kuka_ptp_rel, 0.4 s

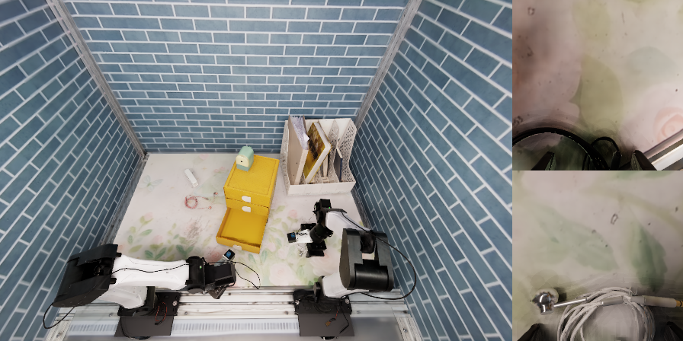R joints -5 86 40 -47 -14 -101, 205 -283 14, -3 24 -97, 100 10 -1, 86. L joints -79 83 37 -34 -10 -41, 71 75 14, 19 -13 -97, -60 -80 -1, 53. Camera -117 -51 891, 64 -2 -77, -1 -100 2

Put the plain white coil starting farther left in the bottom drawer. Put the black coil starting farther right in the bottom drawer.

R: PTP_REL {A1 -0.05, A2 0.42, A3 0.17, A4 0.07, A5 -0.10, A6 -0.27}
R: GRIP(22.0)
L: PTP_REL {A1 0.16, A2 0.38, A3 0.06, A4 0.27, A5 -0.15, A6 -0.50}
L: GRIP(0.0)
